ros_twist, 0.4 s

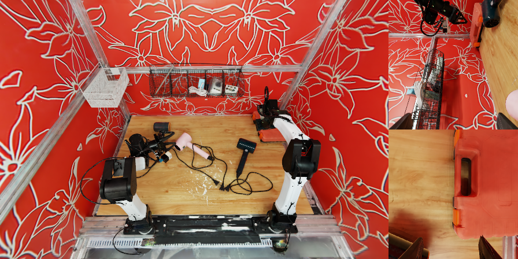R 505 -350 148, 49 -16 -86, 2 -98 20, 55. L 369 185 210, 42 -91 -1, -1 0 -100, 85. Camera -137 68 877, 65 0 -76, -1 -100 -1

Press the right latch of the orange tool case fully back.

right_twist: {linear: {x: 0.000, y: 0.001, z: 0.003}, angular: {x: 0.00, y: 0.00, z: 0.00}}
right_gripper: {position: 0.055}
left_twist: {linear: {x: 0.000, y: 0.000, z: 0.000}, angular: {x: 0.00, y: 0.00, z: 0.00}}
left_gripper: {position: 0.085}
